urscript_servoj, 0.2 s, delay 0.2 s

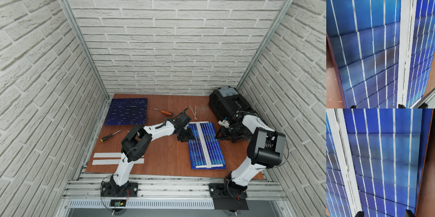R joints -16 100 69 -67 -27 -20, 289 -312 80, 1 47 -88, 1 -88 -47, 40. L joints -48 121 89 -29 25 -55, 282 -123 74, -2 -62 -79, 1 -79 62, 40. Camera -122 63 878, 64 0 -77, 1 -100 0
servoj([-0.2856, 1.7532, 1.2077, -1.1659, -0.4706, -0.3451]) # right
rq_move(145) # right
servoj([-0.8410, 2.1129, 1.5587, -0.5062, 0.4351, -0.9665]) # left
rq_move(147) # left

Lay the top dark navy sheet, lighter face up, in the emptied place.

servoj([-0.3026, 1.7316, 1.2369, -1.2381, -0.4069, -0.3526]) # right
servoj([-0.8202, 2.0702, 1.5735, -0.5809, 0.4202, -0.9525]) # left
rq_move(146) # left
